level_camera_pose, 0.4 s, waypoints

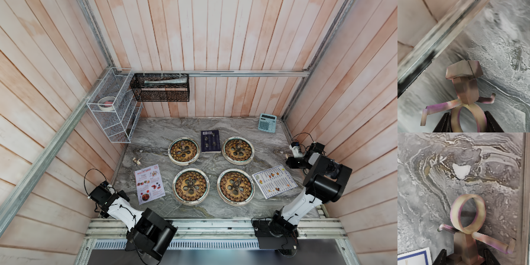R 541 879 483, -5 88 47, 100 2 5, 33. L -428 862 262, -34 87 37, 74 0 68, 31. Camera 907, -1 77 64, 100 2 0
R635720371495588547600502505033 L393716316466587537574500568031

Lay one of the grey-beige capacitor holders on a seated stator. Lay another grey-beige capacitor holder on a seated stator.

R616703360495586551600501509000 L425694324470587540579499562000
